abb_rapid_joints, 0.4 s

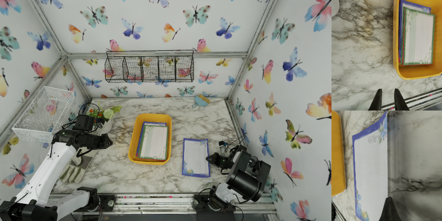R joints -35 87 28 -30 -45 -20, 222 -313 28, 44 57 -69, -9 -74 -67, 1. L joints -7 66 63 -64 16 -10, 237 230 206, 35 -31 -89, -7 -95 30, 20. Camera -120 -65 901, 63 0 -77, -1 -100 -1
T_ROB_R: MoveAbsJ [-35.4,86.5,28.1,-30.3,-45.3,-19.8], vmax, fine, tool0;
T_ROB_R: g_MoveTo 0.8;
T_ROB_L: MoveAbsJ [-7.2,65.6,62.8,-64.1,15.6,-10.1], vmax, fine, tool0;
T_ROB_L: g_MoveTo 20.1;

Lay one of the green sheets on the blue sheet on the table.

T_ROB_R: g_MoveTo 20.0;
T_ROB_L: MoveAbsJ [-7.2,65.6,62.8,-64.1,15.7,-10.1], vmax, fine, tool0;
T_ROB_L: g_MoveTo 21.7;
